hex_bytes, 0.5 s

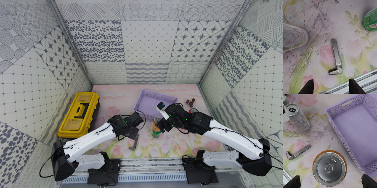R 125 633 319, -44 77 47, 74 0 67, 82. L -57 728 277, 13 96 26, 91 -1 -41, 46. Camera 891, 1 77 63, 100 -1 0

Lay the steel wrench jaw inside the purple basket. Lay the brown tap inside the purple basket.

8E4C9B7E494582967F0D162C92299980773184F790
